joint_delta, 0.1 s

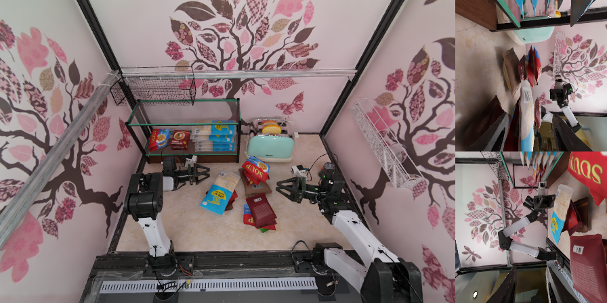R joints 0 56 27 8 -74 70, 231 -147 229, 27 96 -9, -3 -9 -100, 37. L joints 4 111 49 28 81 -52, 375 161 119, 18 -98 -9, -6 -10 99, 53. Camera -123 61 883, 64 0 -77, -2 -100 -1

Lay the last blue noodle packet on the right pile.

L490528489585485466501
